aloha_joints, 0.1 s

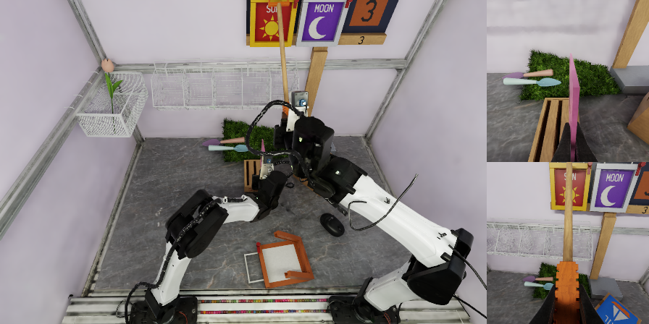R joints 49 87 94 -12 44 2, 385 -62 456, 100 6 -7, 6 -100 2, 21. L joints -53 120 75 25 -47 -14, 454 -22 141, 96 1 -26, 0 -100 -3, 3. Camera -117 64 877, 63 -1 -77, -1 -100 0
[-0.923, 2.100, 1.305, 0.439, -0.824, -0.245, 0.03, 0.857, 1.519, 1.649, -0.215, 0.769, 0.037, 0.23]

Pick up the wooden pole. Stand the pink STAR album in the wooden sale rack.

[-0.914, 2.130, 1.319, 0.492, -0.807, -0.232, 0.00, 0.857, 1.519, 1.649, -0.215, 0.769, 0.037, 0.00]
